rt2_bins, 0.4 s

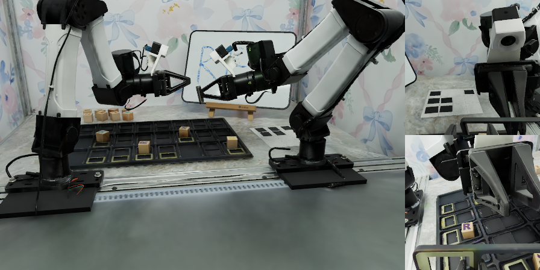R 181 -60 170, 19 96 -23, 96 -23 -17, 11. L 238 -17 195, -12 -99 7, -99 12 6, 27. Camera -756 90 373, 93 -15 -32, -16 -99 0

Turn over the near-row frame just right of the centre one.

0 129 126 133 136 120 132 255 126 119 129 128 128 127 182
